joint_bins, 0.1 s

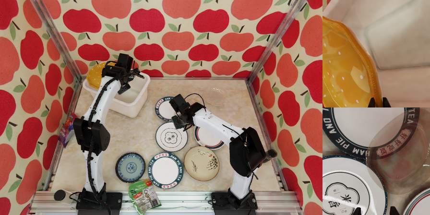R joints 36 108 84 -47 10 12, 362 -76 104, 36 4 -93, 36 -93 10, 33. L joints -14 124 129 -69 -26 41, 509 253 225, 49 33 -81, -60 -55 -58, 10. Camera -86 37 946, 54 -1 -84, 0 -100 1

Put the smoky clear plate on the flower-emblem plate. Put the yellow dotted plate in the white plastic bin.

134 132 128 130 140 126 92 128 128 129 127 128 128 0
